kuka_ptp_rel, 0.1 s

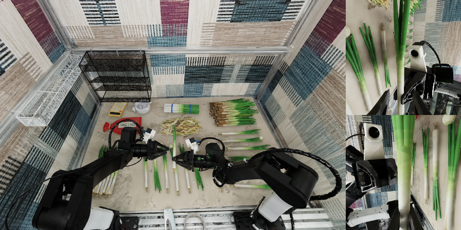R joints 42 99 29 56 -37 81, 238 36 118, 19 96 -19, -4 -19 -98, 13. L joints -13 85 39 2 61 -46, 277 86 135, 12 -93 -35, 0 -35 94, 33. Camera -45 51 798, 63 -1 -78, -4 -100 -1

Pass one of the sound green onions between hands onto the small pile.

R: PTP_REL {A1 -0.03, A2 0.17, A3 0.02, A4 0.07, A5 -0.07, A6 0.00}
R: GRIP(11.3)
L: PTP_REL {A1 -0.01, A2 -0.10, A3 -0.09, A4 0.49, A5 0.18, A6 -0.36}
